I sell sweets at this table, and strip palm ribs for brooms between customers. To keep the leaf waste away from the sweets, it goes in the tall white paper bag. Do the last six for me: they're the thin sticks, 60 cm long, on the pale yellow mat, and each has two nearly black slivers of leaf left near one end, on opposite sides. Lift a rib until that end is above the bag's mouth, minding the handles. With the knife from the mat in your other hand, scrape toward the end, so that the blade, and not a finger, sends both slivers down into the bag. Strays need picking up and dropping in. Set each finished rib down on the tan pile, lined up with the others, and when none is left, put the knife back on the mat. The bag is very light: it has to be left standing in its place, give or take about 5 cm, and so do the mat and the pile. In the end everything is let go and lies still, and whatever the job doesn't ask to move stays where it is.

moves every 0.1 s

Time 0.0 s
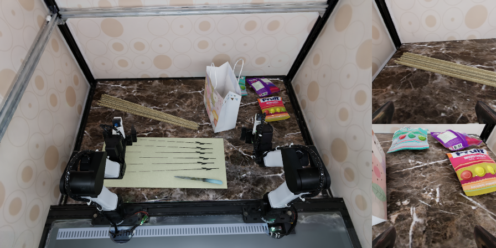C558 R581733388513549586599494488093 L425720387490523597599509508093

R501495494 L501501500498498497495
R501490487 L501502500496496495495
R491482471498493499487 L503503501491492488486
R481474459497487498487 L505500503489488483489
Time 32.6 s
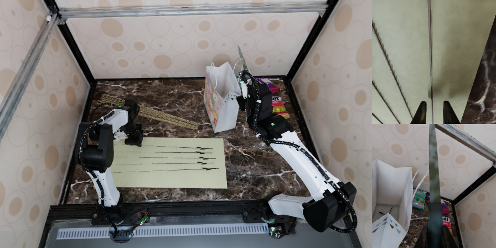C558 R560659390515528595589455500017 L443743375514599498508501600019

L499501497
L499501497
L500500498
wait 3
L500503498
L500505499
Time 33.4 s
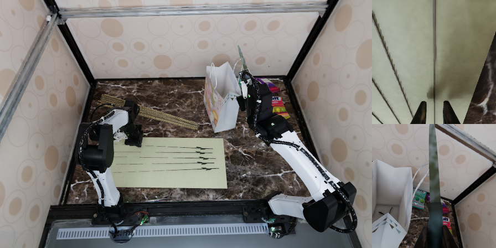C558 R560659390515528595589455500017 L443744374513599497508502600019

L500508499
L500509502
L501511503
L501512504
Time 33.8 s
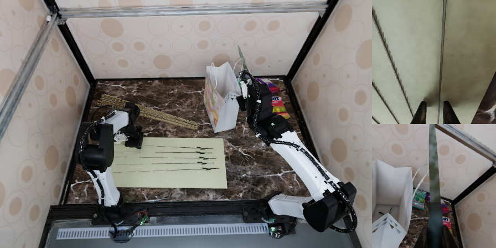C558 R560659390515528595589455500017 L442745373513599496508503600019

L501512504
L500500500500500500500
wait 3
L500501500500500500490
L500502500500500500490
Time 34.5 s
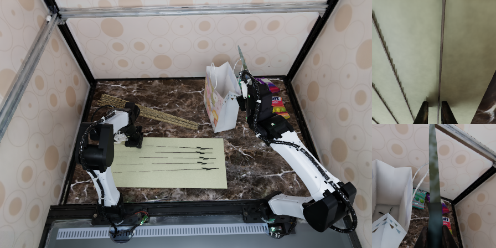C558 R560659390515528595589455500017 L442745373513599496508503600012

L500502500500500500485
L500502500500500500491
hold
hold
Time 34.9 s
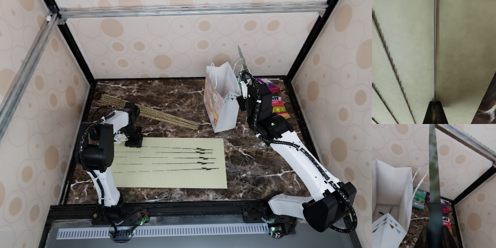C558 R560659390515528595589455500017 L442745373513599496508503600001

hold
L500497500
L500492500
L500478498
L500465496
L500448493
L501435493504500500500
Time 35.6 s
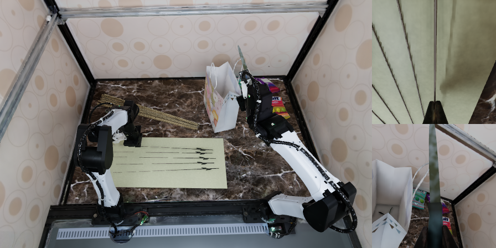C558 R560659390515528595589455500017 L442741371513599493508506600001

L501434486503500500500
L500439480
L499459482
L499475488
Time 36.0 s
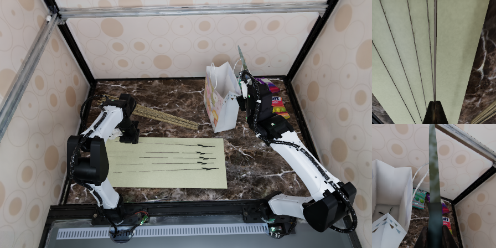C558 R560659390515528595589455500017 L442724366513599496508503600001

L500486495
L500489500
L500489503
L500490503503500499500
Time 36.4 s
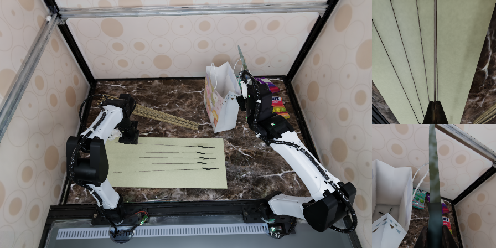C558 R560659390515528595589455500017 L442723365512599494508505600001

L500492503503500499500
L500494502
L500497502
hold
